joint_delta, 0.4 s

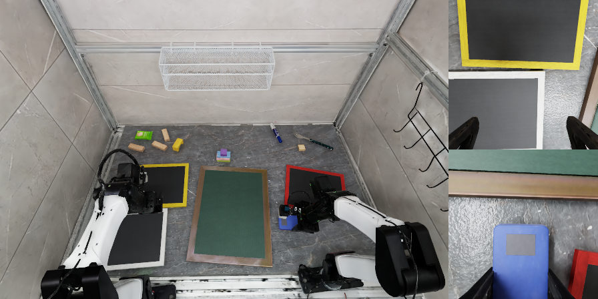R joints 1 72 29 -38 -23 -78, 194 -238 30, 12 39 -91, 98 -17 6, 54. L joints -1 73 54 -54 1 0, 269 297 127, 28 -3 -96, -2 -100 3, 92. Camera -111 69 898, 62 -7 -78, -11 -99 1

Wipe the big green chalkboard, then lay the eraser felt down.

R498505499477489498484 L504499493491486499501
